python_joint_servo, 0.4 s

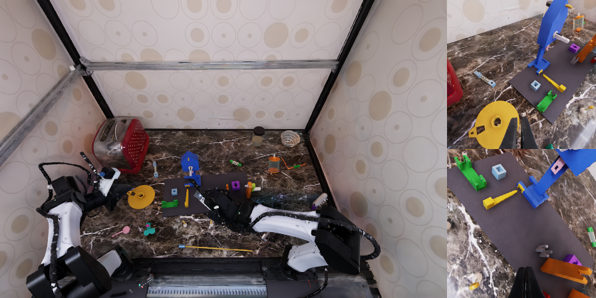R joints 62 79 43 -12 22 -9, 221 -20 123, 60 38 -70, 76 -54 36, 0. L joints 35 61 43 -51 57 63, 246 310 198, 66 -57 -49, -63 -77 5, 6. Camera -127 -56 885, 64 -1 -77, -1 -100 0
right.servo_j([1.075, 1.377, 0.753, -0.217, 0.379, -0.158])
right.gripper.move(0.000)
left.servo_j([0.616, 1.067, 0.755, -0.899, 1.000, 1.098])
left.gripper.move(0.006)

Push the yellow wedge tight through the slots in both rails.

right.servo_j([1.167, 1.810, 0.837, 0.262, 0.343, -0.468])
left.servo_j([0.623, 1.060, 0.763, -0.944, 1.051, 1.189])
